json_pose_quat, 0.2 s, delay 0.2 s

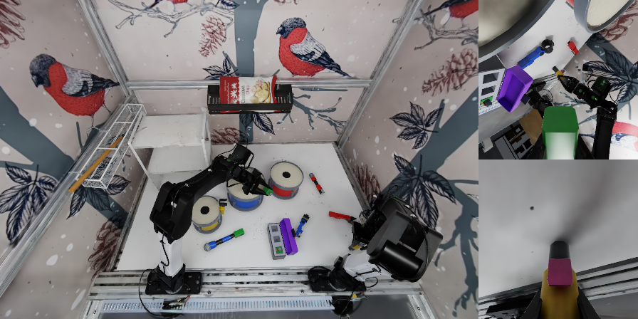R 112 -416 61, -25 12 -96, -44 -90 0, 29. L 289 -59 199, -23 -83 -52, 56 -54 62, 24. Camera -124 59 879, 65 -1 -76, -1 -100 0
{"right": {"position": [0.112, -0.416, 0.061], "rotation": [0.032, -0.964, 0.223, 0.139], "gripper": 0.029}, "left": {"position": [0.289, -0.059, 0.199], "rotation": [0.429, 0.845, 0.208, -0.241], "gripper": 0.024}}

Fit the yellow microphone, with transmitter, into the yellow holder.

{"right": {"position": [0.115, -0.420, 0.077], "rotation": [0.026, -0.966, 0.224, 0.129], "gripper": 0.000}, "left": {"gripper": 0.000}}
